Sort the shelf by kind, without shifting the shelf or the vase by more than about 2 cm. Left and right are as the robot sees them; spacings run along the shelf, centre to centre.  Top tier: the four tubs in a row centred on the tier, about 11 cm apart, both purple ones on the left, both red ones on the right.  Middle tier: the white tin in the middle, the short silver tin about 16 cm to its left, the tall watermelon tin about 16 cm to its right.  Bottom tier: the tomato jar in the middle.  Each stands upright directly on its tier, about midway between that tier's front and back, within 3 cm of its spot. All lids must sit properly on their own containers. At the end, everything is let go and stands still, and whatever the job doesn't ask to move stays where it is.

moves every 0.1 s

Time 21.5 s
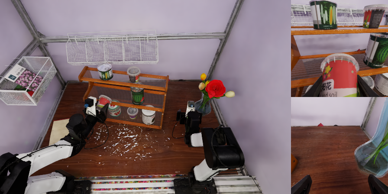C550 R564691382513533593599494488092 L445658371537504593593500463052

L519517481499506500500
L522521482498507501500
L527527480497508502500
L530533479496510503500
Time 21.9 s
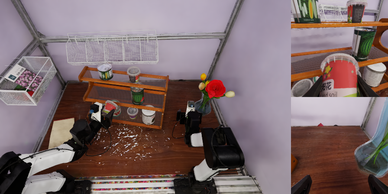C550 R564691382513533593599494488092 L453662365546505589589500454052

L529536480495510503500
L528535480495509503500
L519525485497506502500
L519524485496506502500
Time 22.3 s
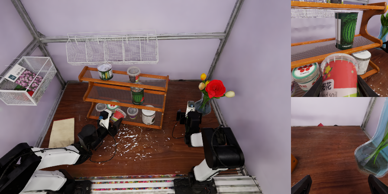C550 R564691382513533593599494488092 L463670359554511583584501445052

L520526484496507503500
L525533481494508504500
L519530484495506503500
L518529484495506503500
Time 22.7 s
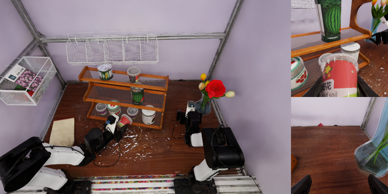C550 R564691382513533593599494488092 L471677354561517577578501438052

L519528484496506503500
L524533481495508504500
L518527485496506503500
L518524486496506502500
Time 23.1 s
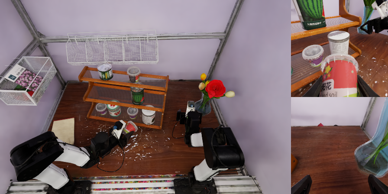C550 R564691382513533593599494488092 L478686349566524571573502431052

L522521485497506501500
L527525482496508502500
L523529484496507503500
L516527490497504501500
